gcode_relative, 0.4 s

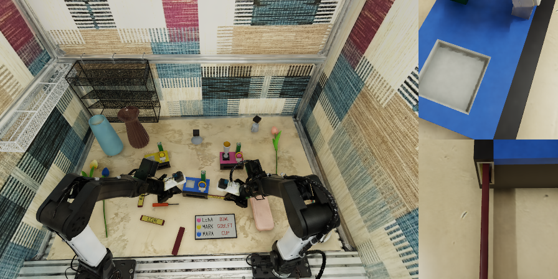R 254 -135 24, 8 68 -73, 99 -15 -3, 4. L 286 70 32, 14 -69 -71, -98 -20 0, 0. Camera -116 -60 887, 62 -1 -78, -3 -100 -1

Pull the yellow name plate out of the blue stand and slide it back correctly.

T1 G91 G1 X3.7 Y19.1 Z2.3 A-0.2 B-1.5 C1.0 S2.1
